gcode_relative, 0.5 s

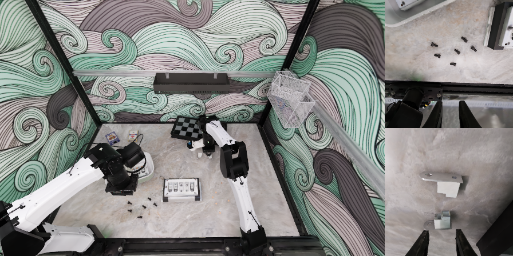R 459 -166 50, 0 -9 -100, 100 2 0, 33. L 156 177 200, 0 1 -100, 4 -100 -1, 21. Camera -123 -65 854, 69 -1 -72, 0 -100 1

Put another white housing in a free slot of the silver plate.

T1 G91 G1 X0.2 Y-0.2 Z0.6 A0.0 B0.0 C0.0 S33.8
T2 G91 G1 X0.0 Y0.0 Z0.0 A0.0 B0.0 C0.0 S20.0
